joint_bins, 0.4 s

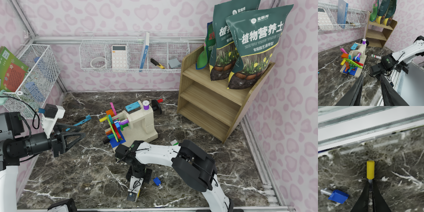R joints 62 118 84 -60 -14 -104, 133 37 19, -26 5 -96, 24 97 -2, 7. L joints 17 56 80 -77 62 33, 199 210 365, 52 -77 -37, -74 -63 25, 35. Camera -122 -55 879, 64 0 -77, -1 -100 -1

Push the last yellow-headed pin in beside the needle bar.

126 109 137 143 139 144 0 117 157 124 123 131 122 93
